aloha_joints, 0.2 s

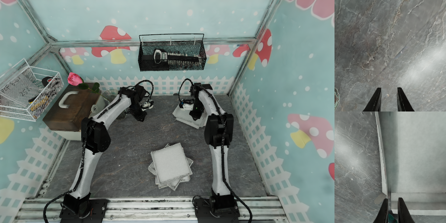R joints 6 140 132 -82 0 -57, 469 -259 71, -2 0 -100, 88 -48 -1, 13. L joints -25 143 137 -76 2 22, 463 86 74, 10 -9 -99, -72 -70 -1, 20. Camera -53 -79 796, 62 0 -78, 0 -100 0
[-0.435, 2.498, 2.397, -1.334, 0.036, 0.378, 0.22, 0.105, 2.448, 2.296, -1.431, -0.004, -0.995, 0.14]

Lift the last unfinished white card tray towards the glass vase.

[-0.435, 2.498, 2.397, -1.334, 0.036, 0.378, 0.21, 0.108, 2.432, 2.275, -1.419, -0.004, -0.994, 0.18]
